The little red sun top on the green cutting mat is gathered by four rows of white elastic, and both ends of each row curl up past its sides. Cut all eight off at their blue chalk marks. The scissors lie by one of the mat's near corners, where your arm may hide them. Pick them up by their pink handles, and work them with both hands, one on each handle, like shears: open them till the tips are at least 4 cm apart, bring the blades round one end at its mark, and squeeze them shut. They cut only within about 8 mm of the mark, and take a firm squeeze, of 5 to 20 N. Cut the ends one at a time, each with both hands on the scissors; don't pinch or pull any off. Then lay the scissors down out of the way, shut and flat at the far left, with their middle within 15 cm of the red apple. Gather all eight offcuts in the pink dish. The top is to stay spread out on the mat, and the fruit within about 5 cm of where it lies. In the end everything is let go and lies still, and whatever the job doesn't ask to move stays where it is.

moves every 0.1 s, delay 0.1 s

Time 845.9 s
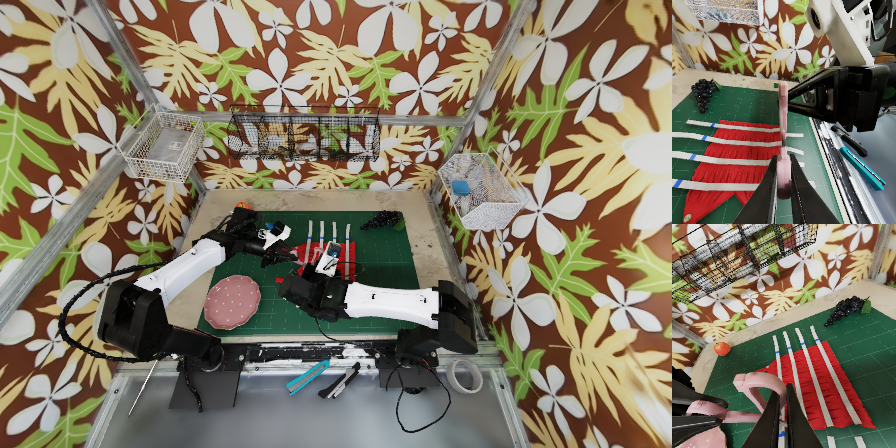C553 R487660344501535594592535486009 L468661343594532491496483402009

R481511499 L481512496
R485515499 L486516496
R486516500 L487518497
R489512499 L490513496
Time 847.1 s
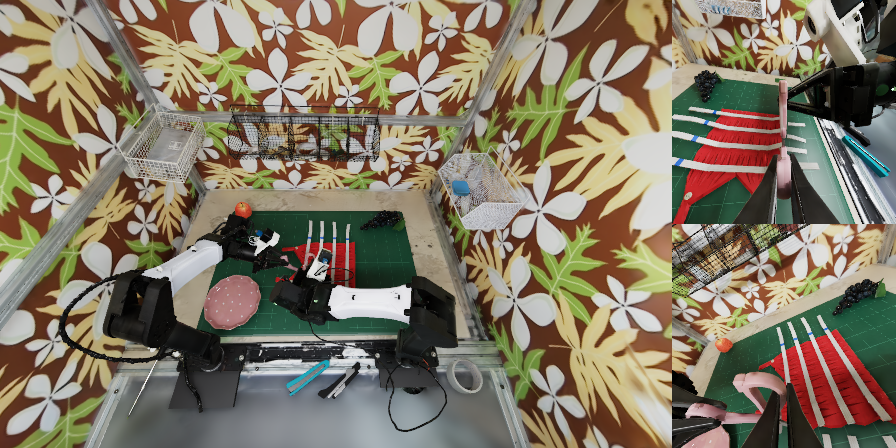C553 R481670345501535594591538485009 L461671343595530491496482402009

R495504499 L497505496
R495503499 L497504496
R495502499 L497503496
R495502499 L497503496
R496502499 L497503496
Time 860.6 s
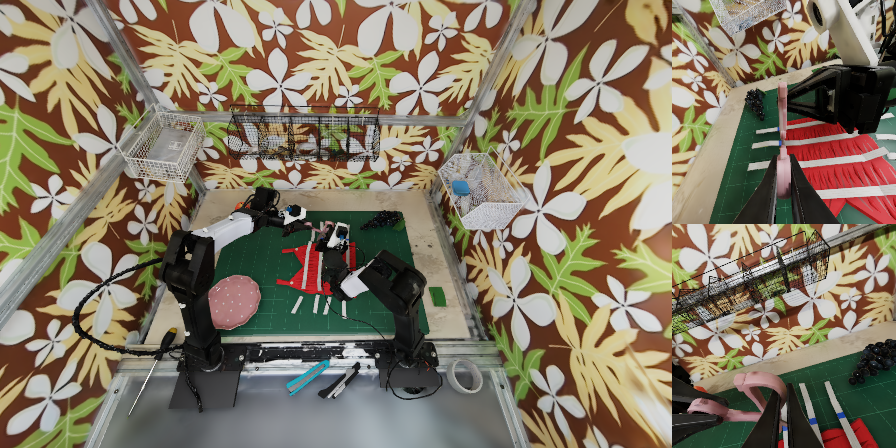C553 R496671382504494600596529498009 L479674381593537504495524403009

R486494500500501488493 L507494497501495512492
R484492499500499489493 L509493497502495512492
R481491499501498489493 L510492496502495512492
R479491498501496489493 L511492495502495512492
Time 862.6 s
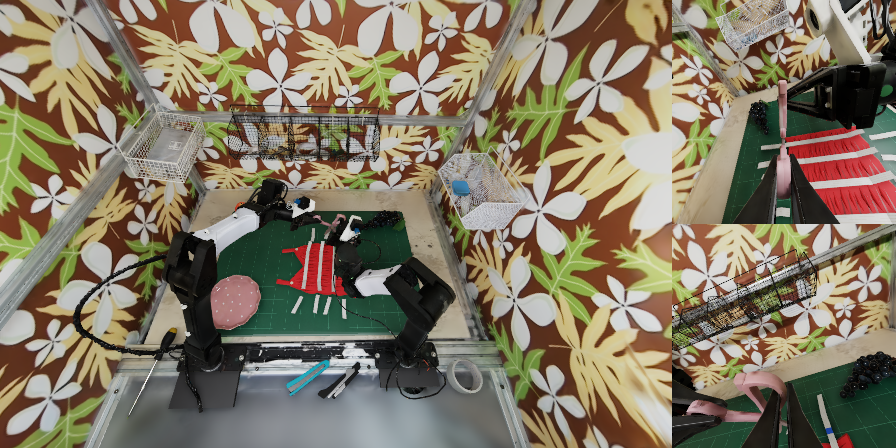C553 R507663382502494600593536501009 L487665382595532503495524403009

R509514500 L510514501
R506511501 L507510501
R503510501 L505510501
R501508501 L503508501
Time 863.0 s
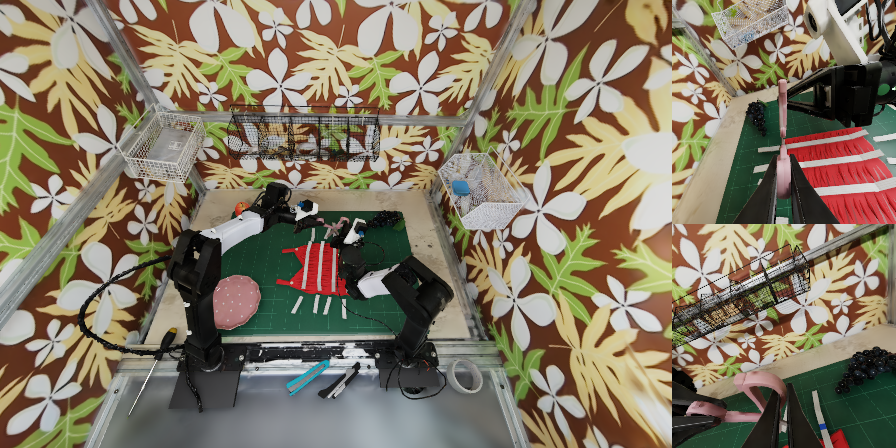C553 R509667382502494600593537501009 L489669382595531503495524403009

R501509501 L503509501
R501510501 L503510501
R501510501 L503510501
R501510501 L503510501
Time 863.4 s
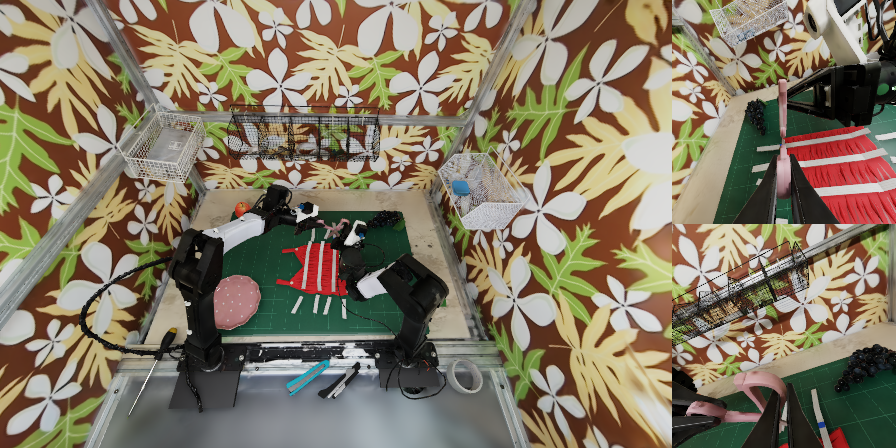C553 R509669382501494600593537501009 L489671382595531503495524403009

R501508501 L503508501
R501505500 L503505500
R500503500 L503503500
L502502501
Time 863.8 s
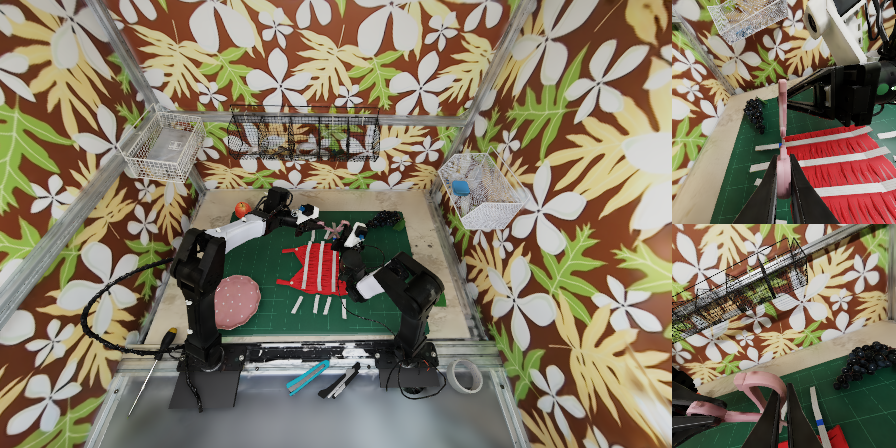C553 R510671382501494600593537501009 L489673382595531502495524403009

L502501501
L502501501
L502501501
L502501501
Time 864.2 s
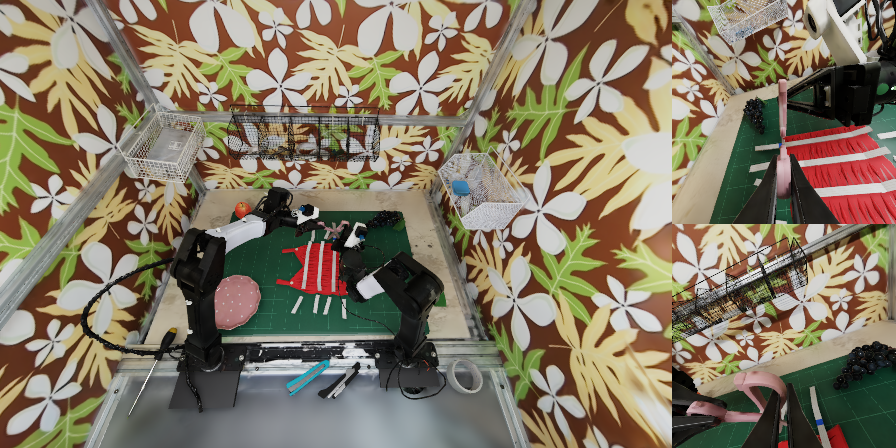C553 R510671382501494600593537501009 L489673382595531503495524403009

L502500501
hold
hold
hold
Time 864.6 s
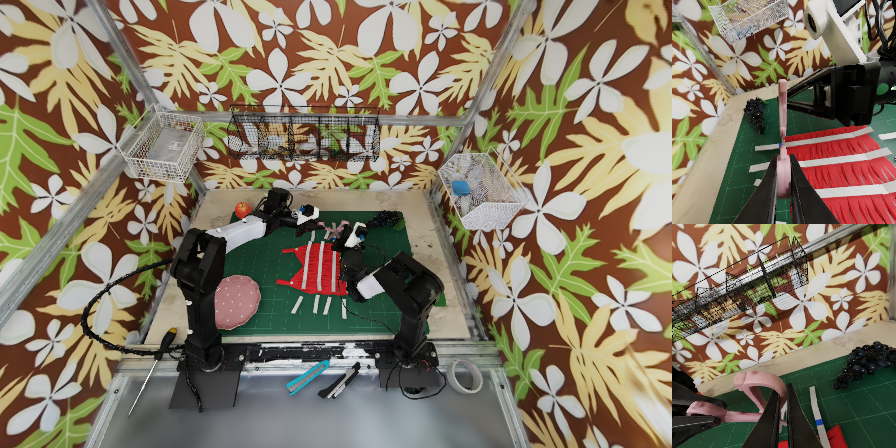C553 R510671382501494600593537502009 L489674382595530503496524403009

R497498500500501495493 L504498500501498504492
R495497501500502491493 L507497499501497509492
R494495501500503489493 L508495499501496512492
R492492501500505488493 L507492499502497513492
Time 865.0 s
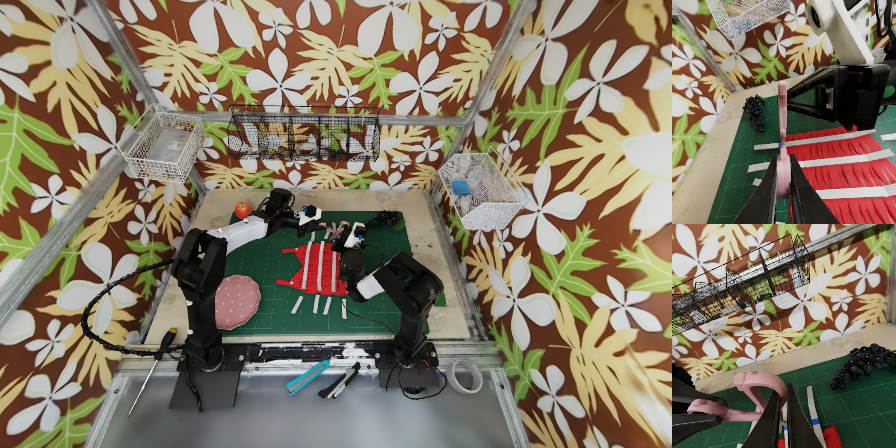C553 R510672382501495600595532501009 L491675382594534505496523403009

R489490501501504489493 L505491499502497513492
R486491500501503489493 L505491498502497513492
R483491500501500491493 L507492497502497512492
R480491499501499492493 L509493496502497512492
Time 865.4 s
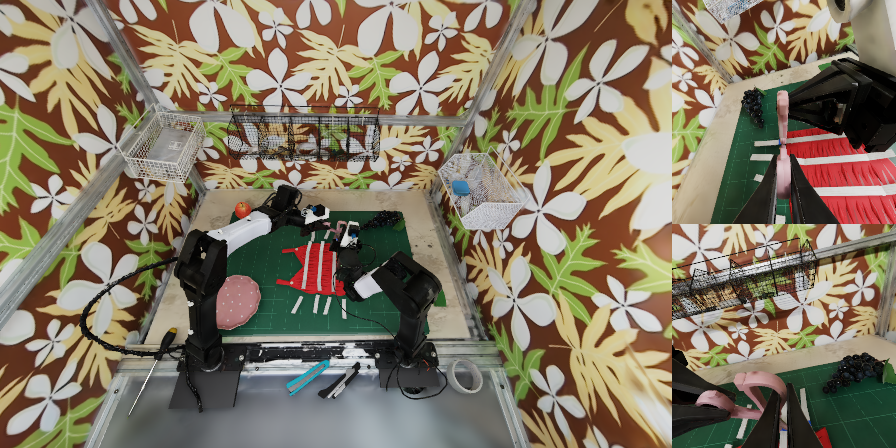C553 R508671382504495600598520497009 L494674382589545507496524403009

R477492499501497491493 L510494496501497511492
R477492499501495493493 L510494496501498509492
R479493499501495497493 L507495496501499506492
R481493499501495500493 L506495496501501503492
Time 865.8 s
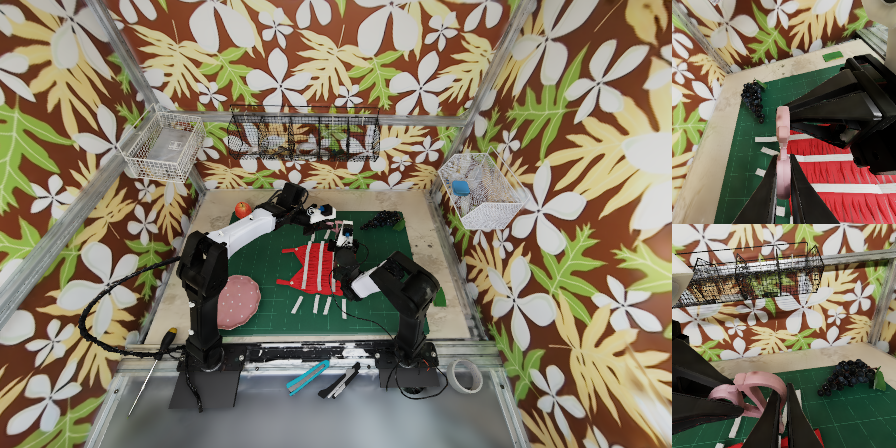C553 R506671382505495600600509496009 L497673381583554511498524403009

R494494500501497507493 L495495499501503496492
R505495501501499514493 L484494501501505489492
R507489501502498517493 L484488500501506487492
R509482500502497517493 L486480499501506486492
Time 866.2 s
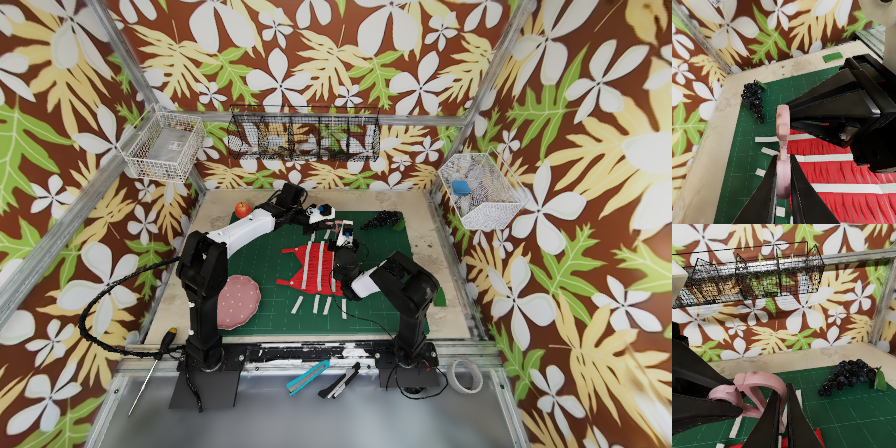C553 R506671383505495600599513496009 L495673382586550510497524403009

R512472499502497515493 L495471499501504489492
R515464499502497513493 L500462499501504489492
R521465500503497513493 L507463500502504490492
R527468501504497513493 L513465501503504491492
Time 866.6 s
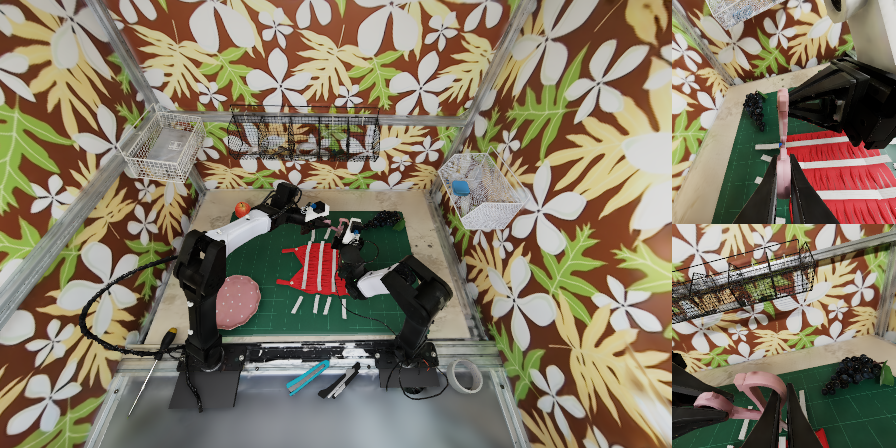C553 R511666383503497600597524498009 L495669382592540506497522402009

R530482501504497512493 L517480502503503491492
R530496500502498511493 L519494501502503492492
R522503500501499508493 L514501501500503494492
R515510500500500505493 L510508501500503495492
